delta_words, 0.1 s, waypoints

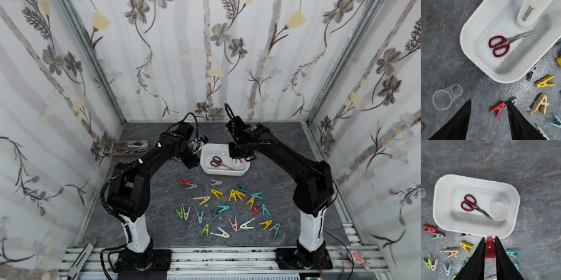R 125 734 519, -5 94 35, 100 3 8, 16. L -80 780 518, 27 93 26, 60 5 -80, 57. Camera 891, 0 77 64, 100 0 0

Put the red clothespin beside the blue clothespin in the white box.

R left 53 down 12 away 33 ccw 1 tipright 2 close 16 L left 43 down 2 near 39 tipnear 2 cw 17 open 1
